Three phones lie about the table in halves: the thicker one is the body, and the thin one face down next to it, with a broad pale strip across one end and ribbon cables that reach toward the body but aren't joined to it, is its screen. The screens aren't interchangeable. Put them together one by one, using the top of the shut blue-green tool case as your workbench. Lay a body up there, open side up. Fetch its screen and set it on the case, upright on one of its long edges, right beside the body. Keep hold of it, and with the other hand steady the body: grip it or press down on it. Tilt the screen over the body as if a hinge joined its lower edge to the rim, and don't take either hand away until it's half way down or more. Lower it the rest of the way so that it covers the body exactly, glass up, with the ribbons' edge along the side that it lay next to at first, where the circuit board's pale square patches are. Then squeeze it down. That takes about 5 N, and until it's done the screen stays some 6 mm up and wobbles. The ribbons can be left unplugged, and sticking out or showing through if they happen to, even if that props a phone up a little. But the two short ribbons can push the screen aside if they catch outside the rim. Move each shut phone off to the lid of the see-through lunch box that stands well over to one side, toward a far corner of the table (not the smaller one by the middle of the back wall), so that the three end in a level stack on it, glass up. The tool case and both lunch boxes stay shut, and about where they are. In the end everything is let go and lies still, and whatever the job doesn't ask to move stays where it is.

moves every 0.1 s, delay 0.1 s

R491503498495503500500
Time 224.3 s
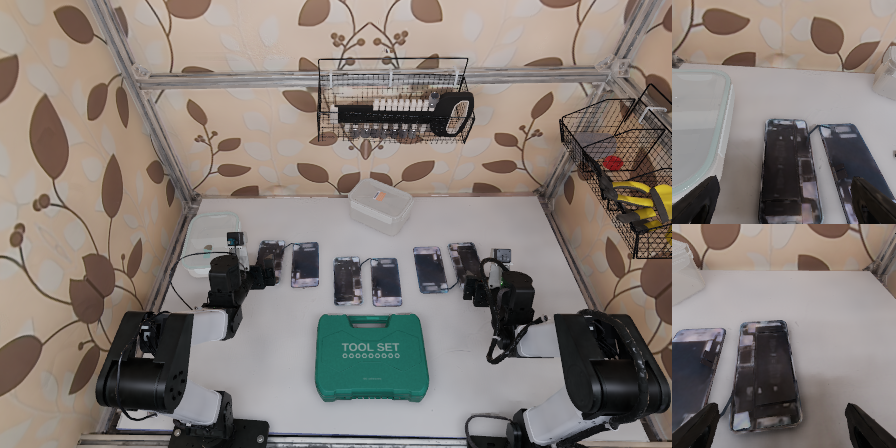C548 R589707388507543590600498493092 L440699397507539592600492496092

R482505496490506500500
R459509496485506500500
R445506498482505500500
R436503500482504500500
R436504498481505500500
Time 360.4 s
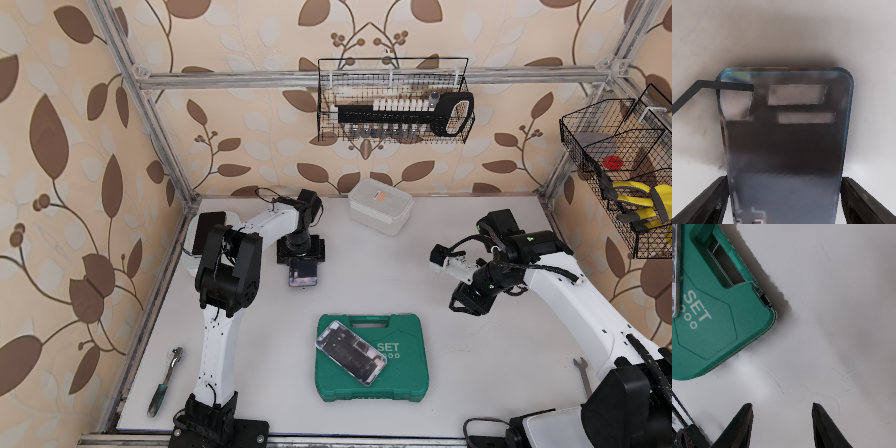C548 R556684356465592518559507580037 L469718407498599516600501505077

R427469529508533542495 L523401498519499475490
R428466533508534544500 L527404487522499466490
R429463535509535545500 L528411478523500461490
R432461534509534545500 L524421475522500460490
R436459534510534544500 L522424479522499460490
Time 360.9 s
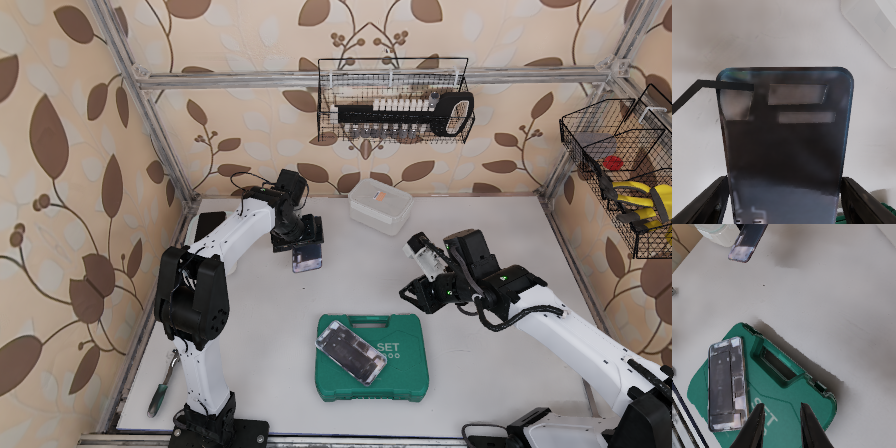C548 R529680360438569538574534558027 L475690401524591535596472505077

R444459532510531541500 L521431485521500464490
R451462530509529538500 L519437487519500468490
R458469528507526533500 L517444491517501474490
R464473525506524530500 L514450493515501478490
R471474521506520525500 L511462497511501484490
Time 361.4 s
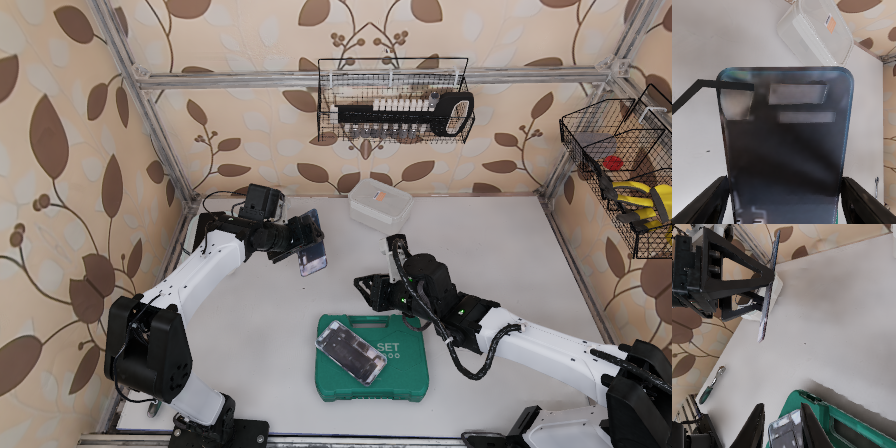C548 R505674363430541558569560540027 L479677392550572548582442502077

R477476518506517522500 L508473498508501489490
R485481515505513516500 L506485501505501494490
R490485513505511512500 L504492502502502496490
R496491512504507508500 L504491502503502496490
R499495510503505504500 L505491502502502496490
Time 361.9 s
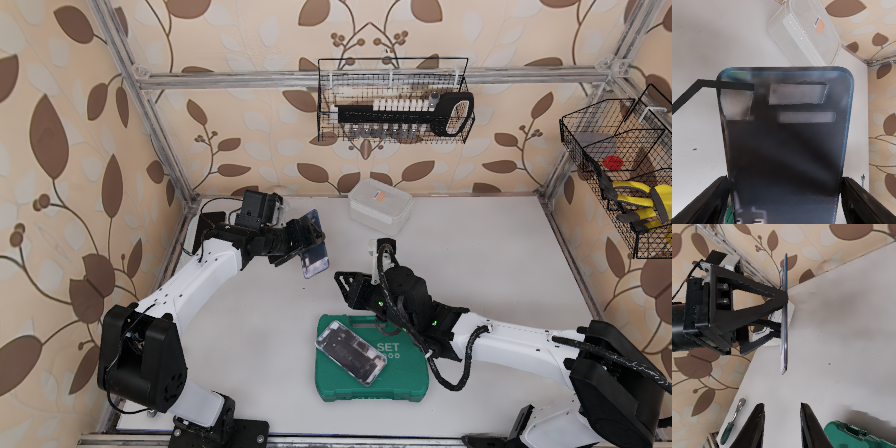C548 R497672365432529567563570533027 L479677390553569549578438502077

R501496509503504503500 L505489501503502496490
R502496508502504502500 L505486502504502496490
R502496508502504502500 L505485502504502496490
R502496508502504502500 L505485502504502496490
R501496508502504502500 L505485502504502496490
R501496508503504502500 L505485502504502496490
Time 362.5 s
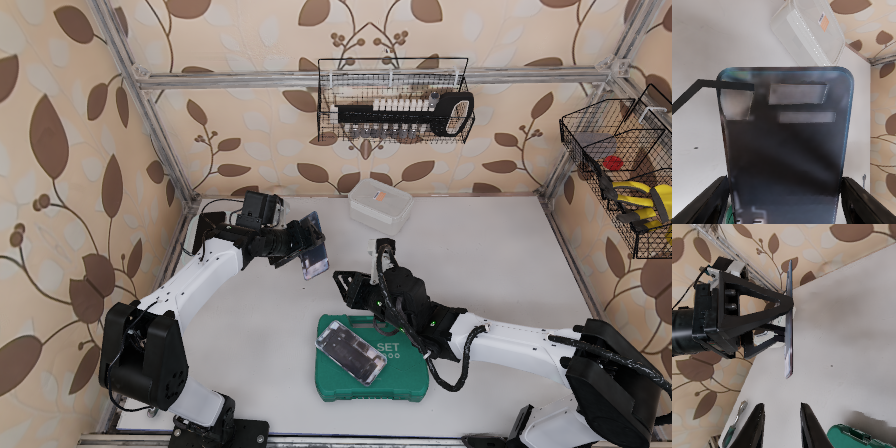C548 R496672366432529568563571532027 L479678390554570548578438503077

R501496507502503502500 L504485502504502496490
R501495506502502502500 L503486503504501497490
R500495503 L502487503504500498490
R500496502 L502488503504500499490
R500498501 L501489503504500499490
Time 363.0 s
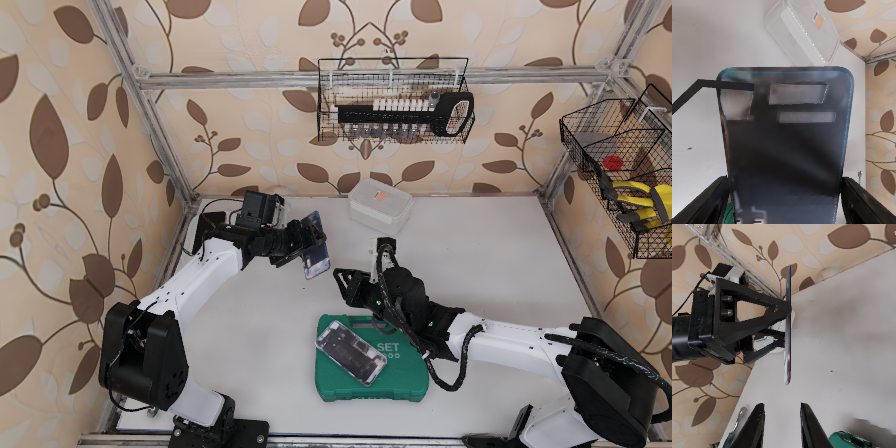C548 R496671367434526570562571532027 L480677390556568547577436502077

L501490502503500499490
L501493501
L500496500
hold
hold
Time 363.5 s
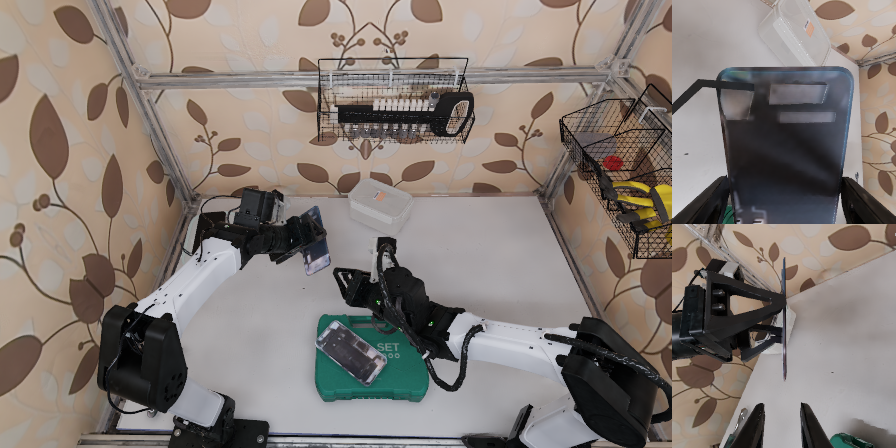C548 R496671367434526570562571532027 L481674391556566550576435500077

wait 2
R497499506501499500500
R494499512502498501500
R488500519502498501500
R484501521503497501500
R481500519503497501500
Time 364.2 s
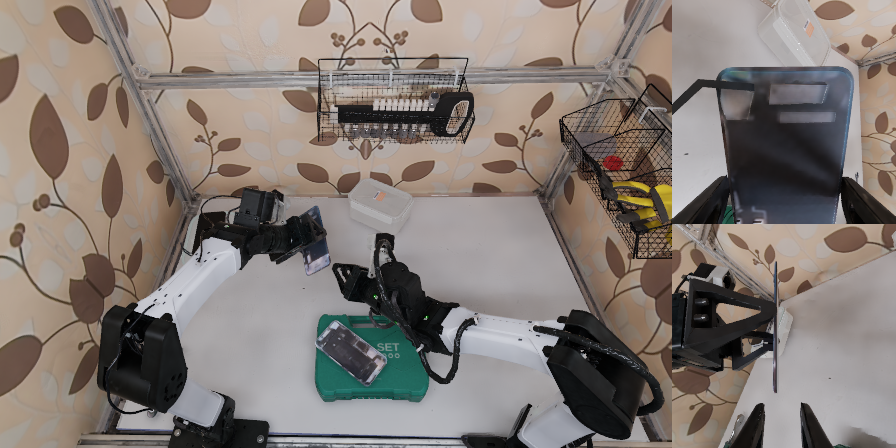C548 R495673372435526571563572531027 L481674391556566550576435500077

R480500517503498500500
R484499510
R489498505502498500500
R494497500
R496496499
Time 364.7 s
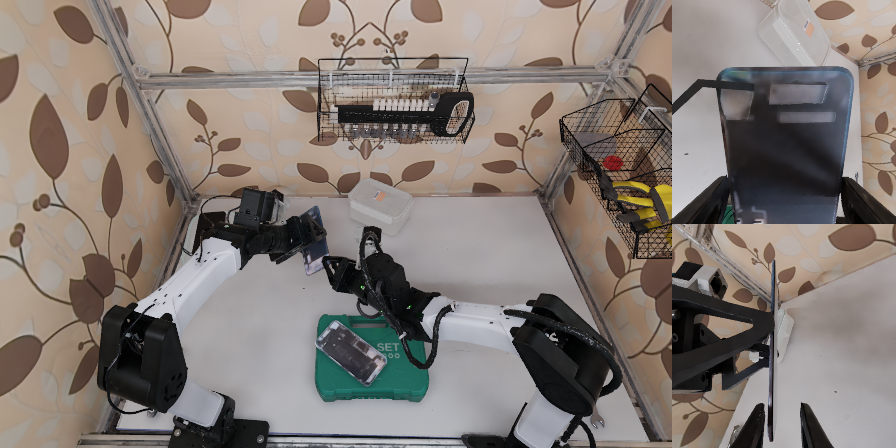C548 R490675378434526571562572531027 L481674391556566550576435500077

R496496499
R497498499
R497498499
R497498499
R498499499
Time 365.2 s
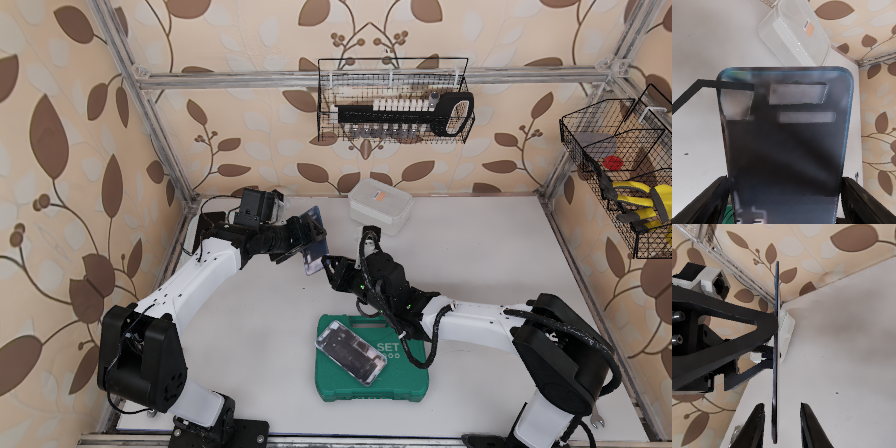C548 R489674378434526571562571532027 L481674391556566550576435500077

R498499499
hold
hold
hold
R500500499500500500474
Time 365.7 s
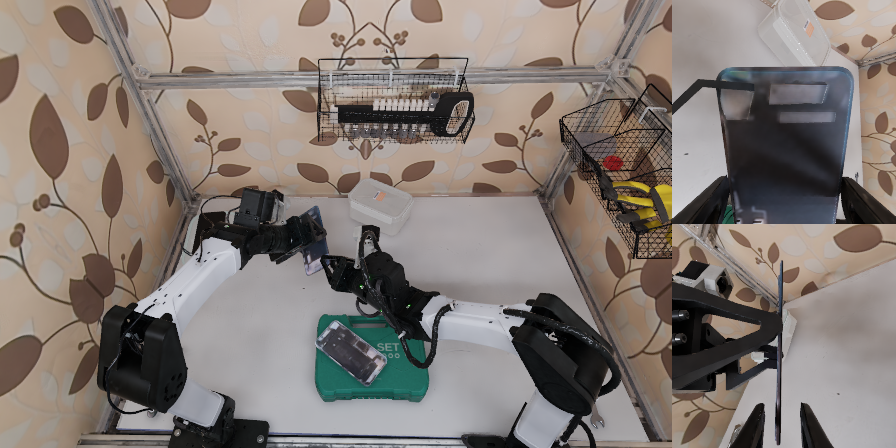C548 R489674378433525570562571534027 L481674391556566550576435500077

R500500499500500500474
R500500499500500500490
hold
hold
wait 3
R502504499 L500498499500501500515
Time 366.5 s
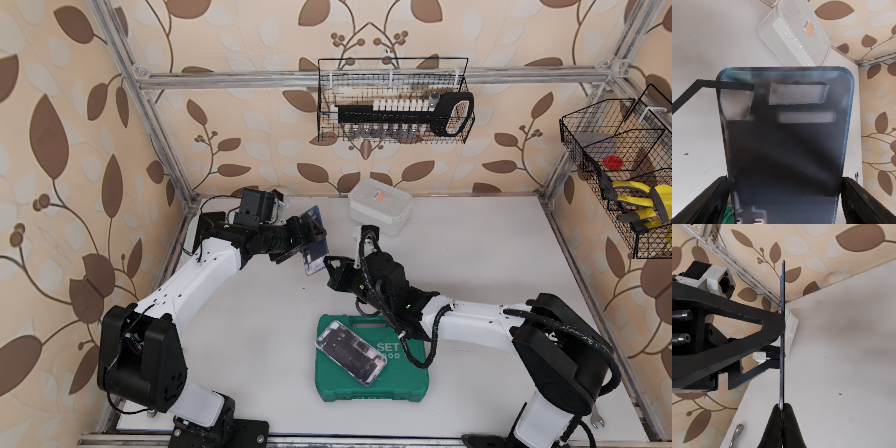C548 R489674378433525570561571534002 L481674391556566550576435500077

R502507498499500499499 L501496498500502500515
R506503498500500499499 L497495492499503501513
R509498497502499499499 L492494488499503502500
R515505493504498492499 L487489481504508504500
R521510489506498486499 L484485476509513505500
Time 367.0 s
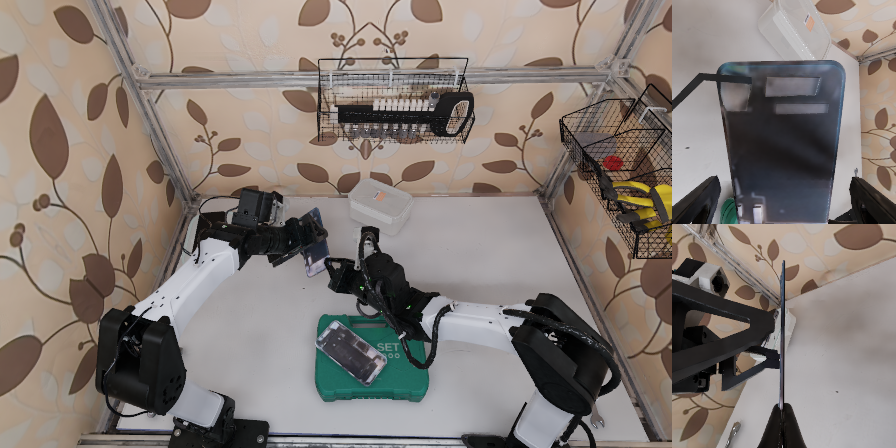C548 R489676377433526569563570534002 L480673388557567548576435499090

R530509479511495475499 L489497465517523509500
R536506470515492467499 L495514454522531513500
R540502464518491461499 L500536442522537517500
R541503462519490458499 L501541439523540518500
R541508459519489455499 L501540439524541518500
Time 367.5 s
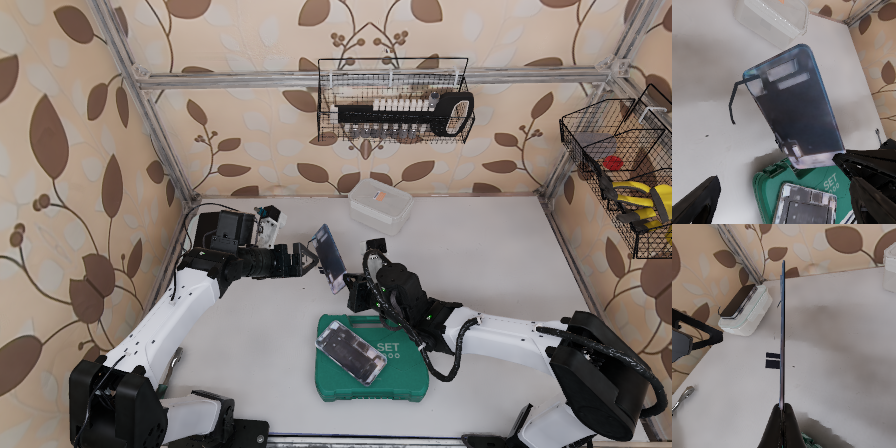C548 R501679368439539569579540547002 L475675372563564544578448465090

R542514459518489453499 L501539439525541517500
R545516461518491452499 L500539442523539517460
R546514462518491453499 L498539444521537518460
R546512463518492454499 L498536451518532516460
R546511464518492456499 L497534456515529515460
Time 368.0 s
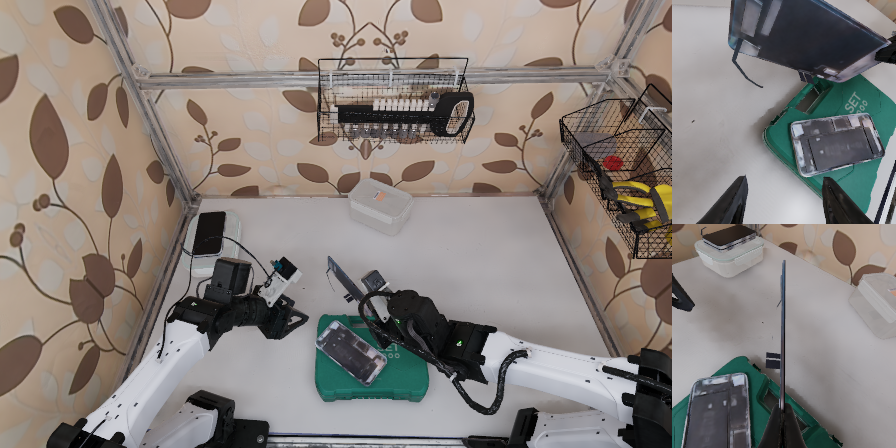C548 R513681352451552570575484564002 L474689350567566534559479422047

R538512469515493463499 L496530463512523513460
R532514473512494470499 L496527469509519512476
R519520481505497483499 L497522476506515509494
R508525486499498493499 L497518482504511507500
R503520490492499504499 L497514489501506505500
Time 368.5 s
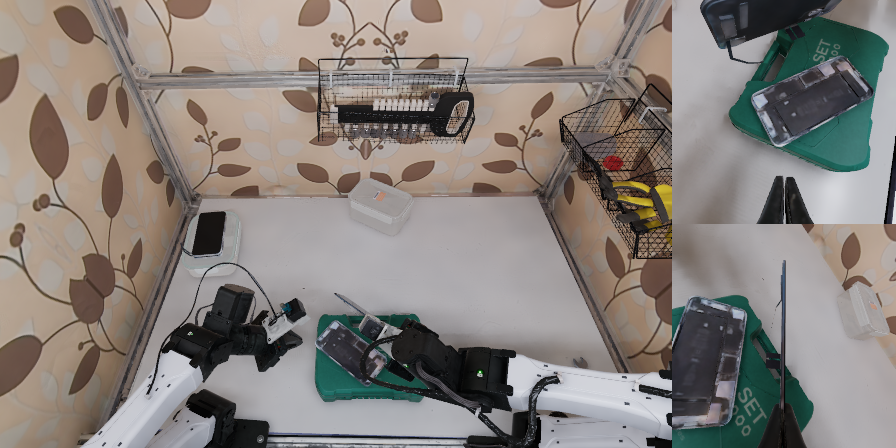C548 R521685340462557572554450568002 L474696338568568527538499407000

R499514490487498510499 L498511494499503503500
R495504490480498518499 L498509496498501503500
R495497490475498523499 L498509497498501502500
R496494492473499525499 L498509497498501502500
R496494492472499525499 L498510497497501502500
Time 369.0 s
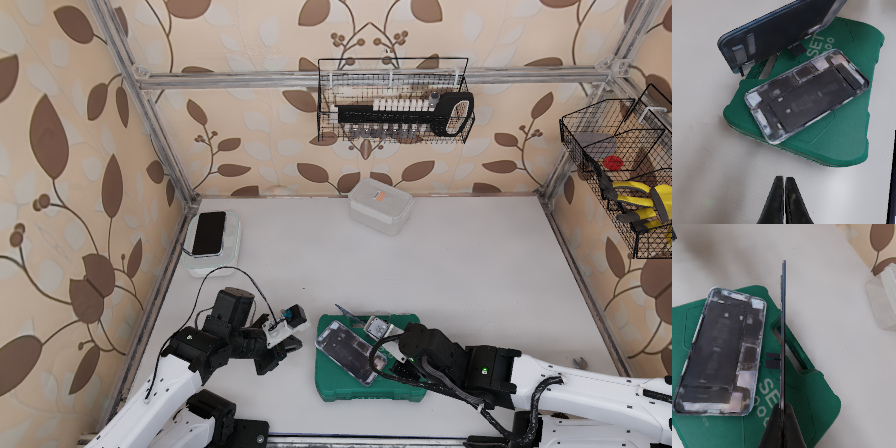C548 R522690338454565561557469576002 L474696337568568526535502406000

R497497497477500519499 L499509496497501502500
R498500502482502514499 L499508496498501502500
R497498500489501510499 L499506497
R495496498493500507499 L499504498
R494494497496500506499 L499503499
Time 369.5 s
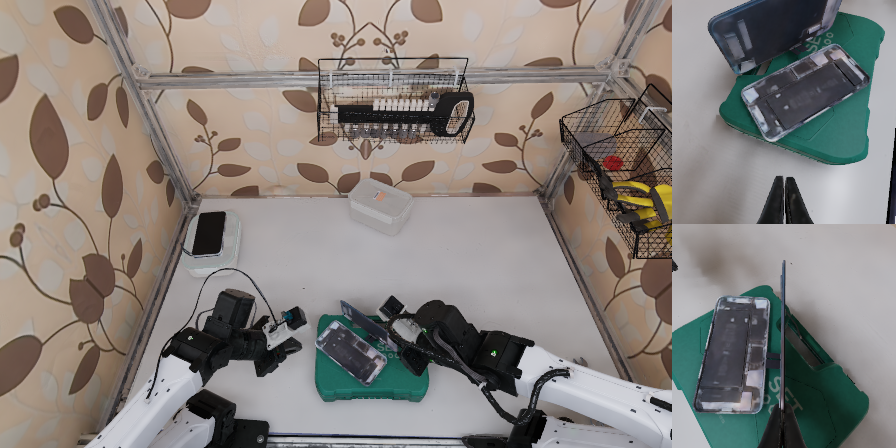C548 R523691339446569548562495578002 L474698336568569526534501406000

R496493499497500505499 L499502499
R497493500498501505499
R497493500498501504499
R497493500499501504499
R498494501499501503499
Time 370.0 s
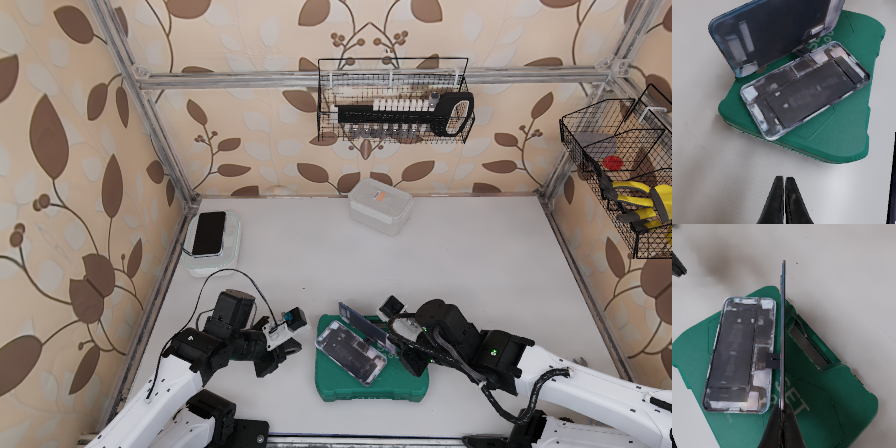C548 R522691339444569546562499579002 L473698336567569525534501406000

R499496501
R500497501
R500498500
hold
hold
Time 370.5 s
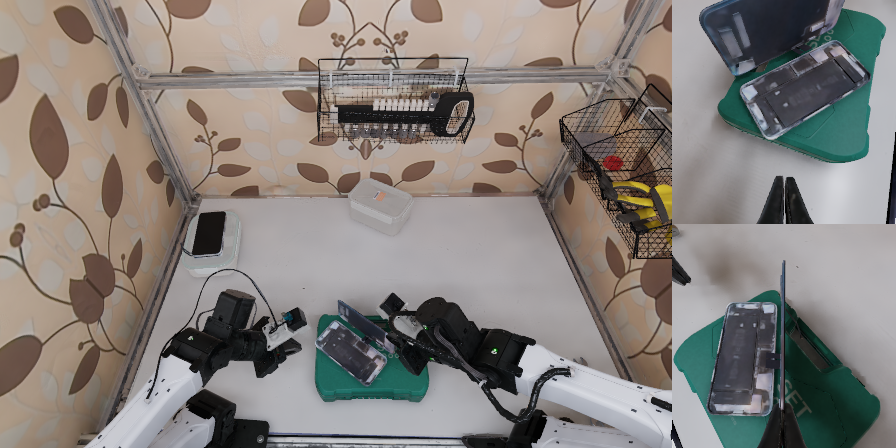C548 R522690339443568545563501578002 L473698336567569525534501406000

hold
R498498501502501501499 L507499509501497499500
R496497502503502501499 L515498518503495498500
R494499501503503501499 L527500523504495497500
R493501501503503501499 L533501525504495497500
R494502501 L528498522504495496500
R496508502 L524499521504495496500
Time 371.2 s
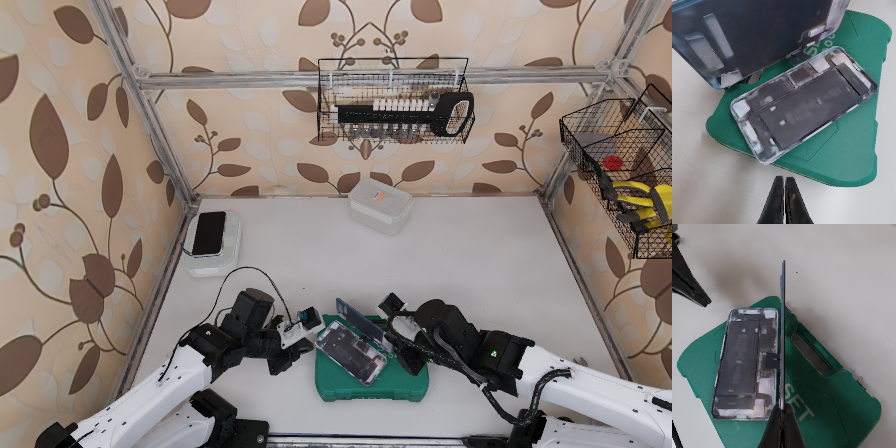C548 R521689339442566547564501577002 L481702338567571523532500405000

R498513502500501499499 L521500517504496496500
R499515501 L517499514504498496500
R501517499 L513503510503499496500
R502519497498500497499 L509503509503499496500
R502519497498499497499 L507505507503499497500
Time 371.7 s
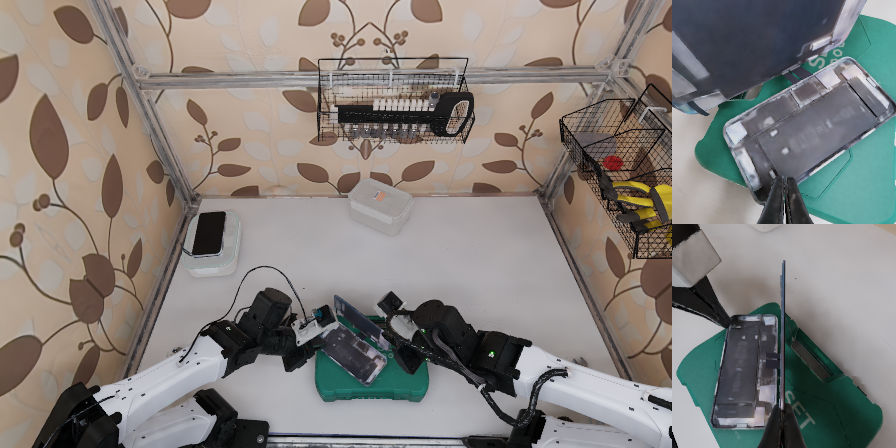C548 R520688339441565549564501576002 L486705340567571524533501406000

R502517497498499496499 L506504505502499498500
R502517497498499496499 L505502505
R503516497498499496499 L503503504501499499500
R503516496498499496499 L501506502499499499500
R503516496498499496499 L500508501
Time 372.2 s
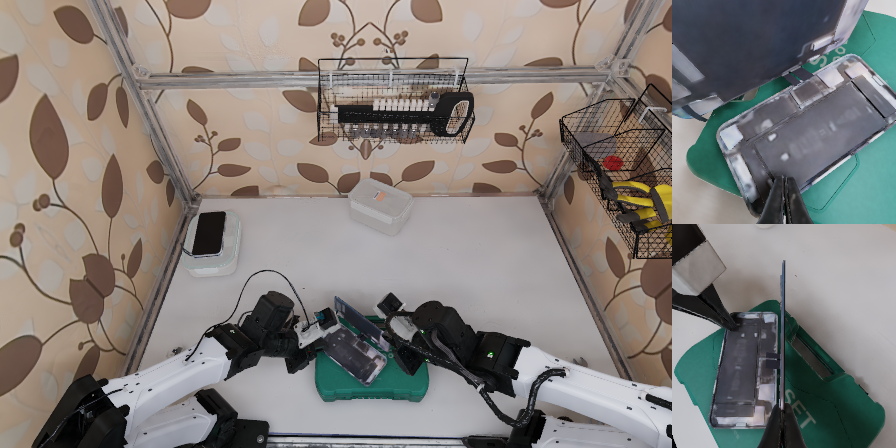C548 R520689339441565548564501577002 L487707341568570524532502405000

R503516496498500496499 L499508500
R503516496498500496499 L499508499
R503516496498500496499 L498508498497499502500
R503514498498500497499 L498508498497499502500
R502509498 L497508499497499502500
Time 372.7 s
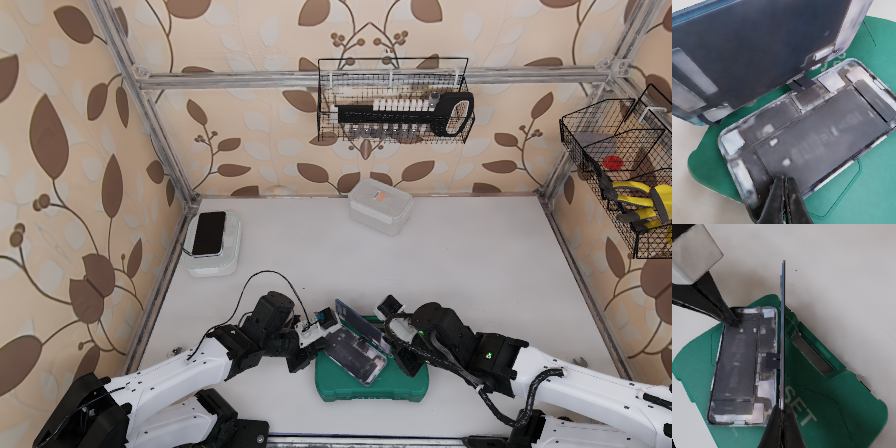C548 R520692339443567547564501577002 L488707341569568525532502405000

R500503499 L497508499497499502500
L497507498497499502500
L497507498497499502500
L496507497497499503500
L496507498497499503500
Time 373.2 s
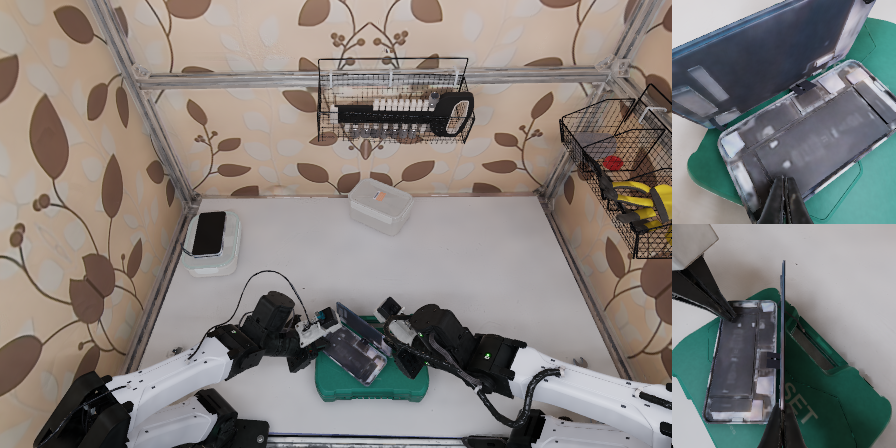C548 R520693339443568547564501577002 L488707341569568525532502405000

L496507498497499503500
L496507498497499503500
L496507498497499502500
L496506498497499502500
L496507498497499502500
L497507497497499502500
R500502500 L497507497497499502500
R500503501501500500499 L497506497497499502500
R500504500 L496507498497499503500
R501505500 L496507498497499503500
R503500501 L496507498497499503500
R504495502501501499499 L496506498498499502500
R505490501502502497499 L496506498498499502500
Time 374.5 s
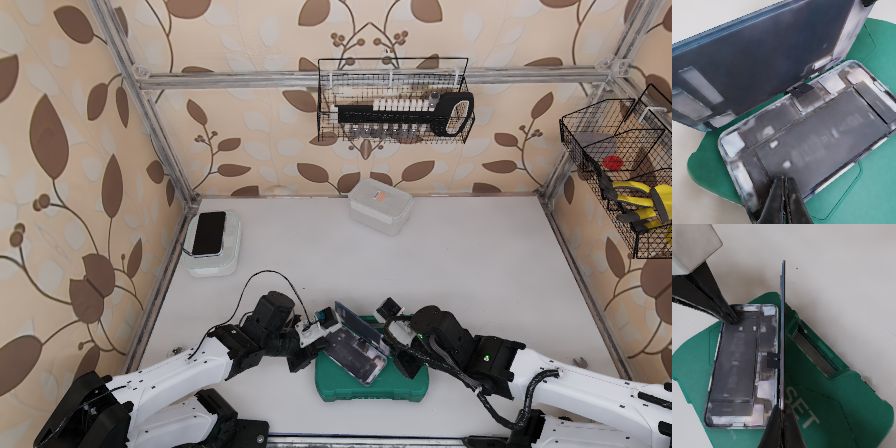C548 R520693339442566548564501577002 L488707341569568525532502405000

R505485500503502495499 L496507498497499503500
R505483501505503493499 L496508498497499503500
R503480503507504492499 L496507498497499503500
R500481503513505491499 L496506498498499502500
R498481502517506489499 L496506498498499502500
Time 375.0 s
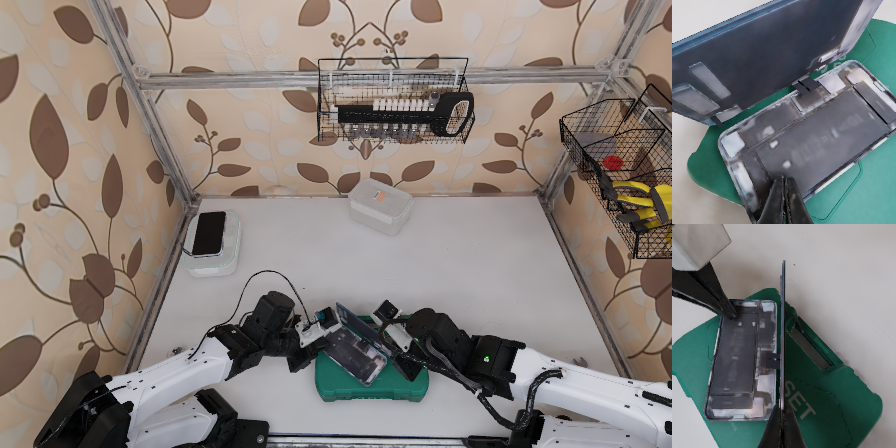C548 R520691337447568551565493576002 L488707341569568525532502405000

R496485500520506487499 L496507498497499503500
R495484500523507485499 L496508498497499503500
R494484500525507485499 L496507498497499503500
R493484499527507484499 L496506498498499502500
R494486500527507484499 L496506498498499502500
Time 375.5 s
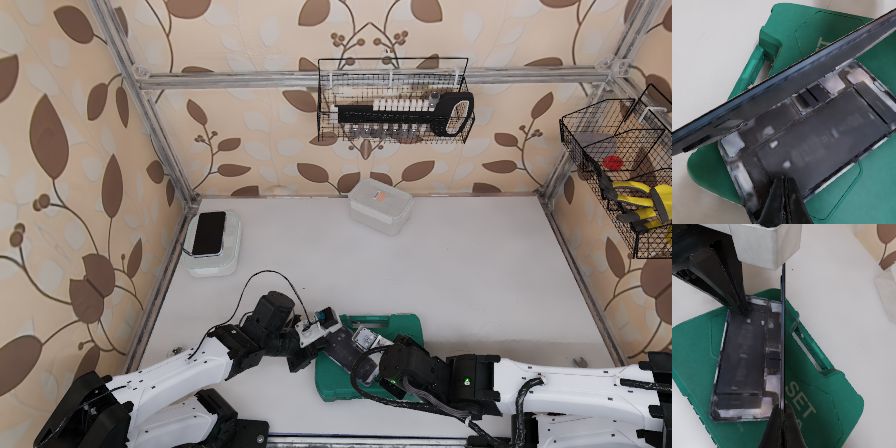C548 R515691332459564564559465573002 L488707341569568525532502405000

R494487500528506484499 L496507498497499503500
R495489501527506485499 L496508498497499503500
R496490501526505485499 L496507498497499503500
R496490502523505487499 L497500499499499501500
R496490502520504489499 L498494500500499500500
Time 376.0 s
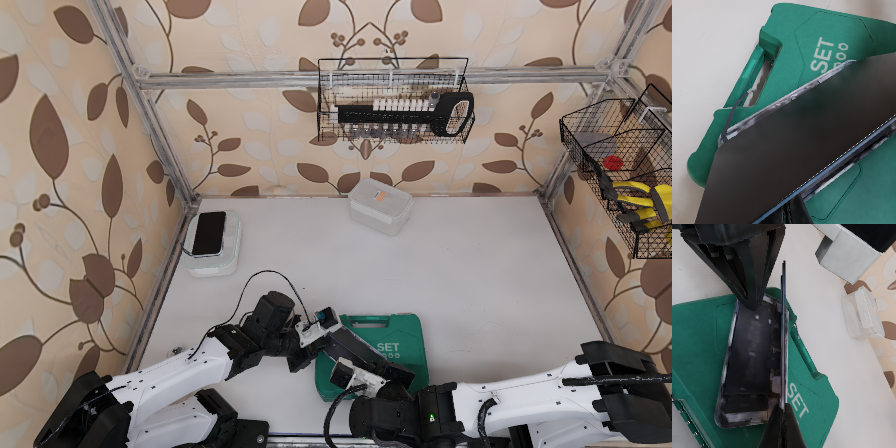C548 R511695327471552580547434559002 L488707341569568525532502405000

R498490503517503491499 L500484501501500498500
R499490503516503492499 L503472502503502496500
R499489503514503493499 L500462500505504494500
R499489503514503493499 L498452498507505492500
R498489503514503492499 L484458493506505493500
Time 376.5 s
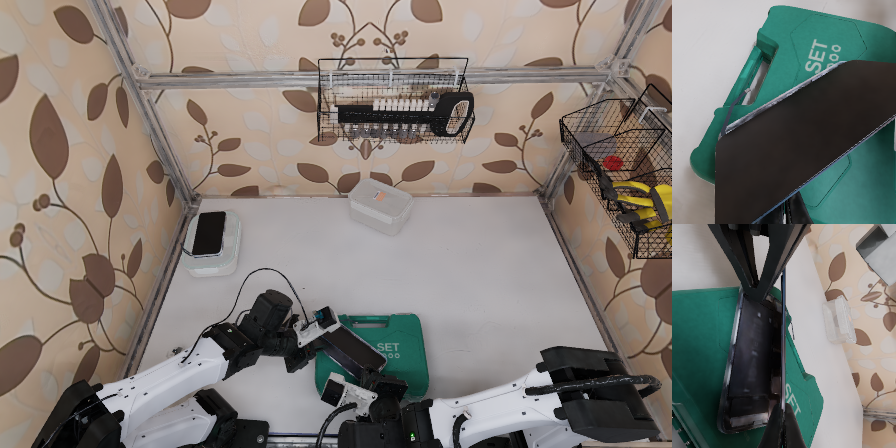C548 R510697326477542588539421548002 L487704340569568524531502405000

R498490502515503491499 L474466488505505496500
R498492501517502489499 L469477488503503499500
R499493501519502488499 L471483486501503500500
R501497501518502488499 L481495489498502502500
R502500501516502488499 L489503492495501503500
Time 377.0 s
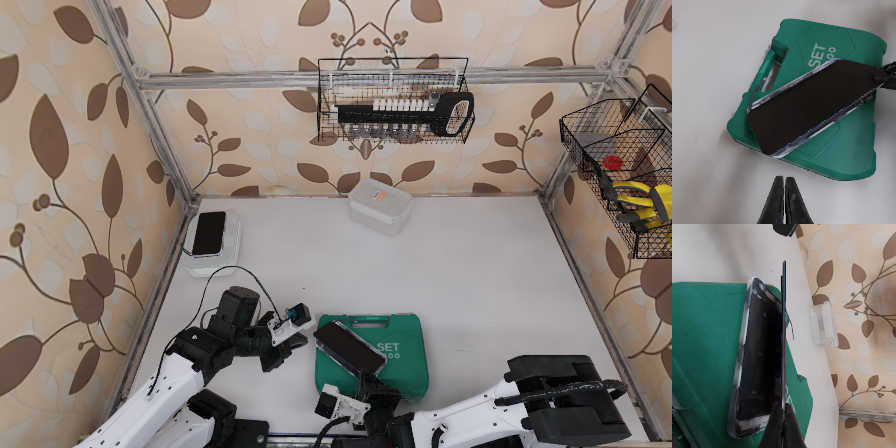C548 R509699325481532593530412537002 L476696338570566529534505406000

R502497502511502491499 L498501495497502501500
R502494503508501495499 L501496499
R502492503505501497499 L502492501502502498500
R502492503505501497499 L503490502503502498500
R503493503505501496499 L503490502503502497500
